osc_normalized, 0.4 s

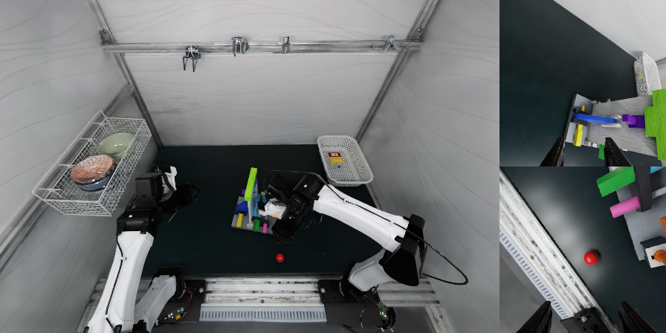R 142 -68 177, -14 20 -97, 80 -55 -23, 56. L 264 242 256, 72 -40 -57, 4 -79 61, 36. Camera -134 37 862, 65 1 -76, 0 -100 -1

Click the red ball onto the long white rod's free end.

[-0.140, 0.000, -0.295, -0.154, -0.149, 0.606, -0.20, 0.000, 0.000, 0.000, 0.000, 0.000, 0.000, 0.23]
